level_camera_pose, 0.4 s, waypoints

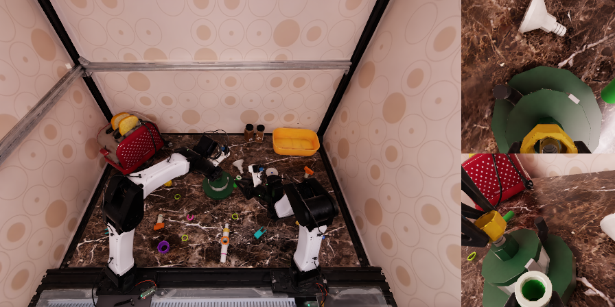R 45 799 507, -77 21 60, 63 42 65, 19. L -54 764 531, 36 86 35, 69 1 -72, 35. Camera 878, 1 77 64, 100 -1 0
R511700377423521560563542565019 L486691383536586535569501428035

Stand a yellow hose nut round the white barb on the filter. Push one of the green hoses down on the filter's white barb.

R511700377423521560563542565007 L487693382536586536569501428024
